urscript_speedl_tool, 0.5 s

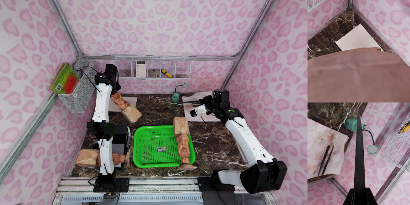R 290 610 521, -19 57 80, -45 -77 44, 15. L -286 609 614, -27 84 48, 69 -18 70, 52. Camera 889, -1 76 65, 100 1 0

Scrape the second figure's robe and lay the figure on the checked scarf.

speedl(in_tool([-0.115, -0.060, -0.026, 0.07, -0.16, 0.22]), a=5) # right
rq_move(255) # right
speedl(in_tool([0.007, -0.007, -0.007, -0.20, -0.07, 0.45]), a=5) # left
rq_move(219) # left
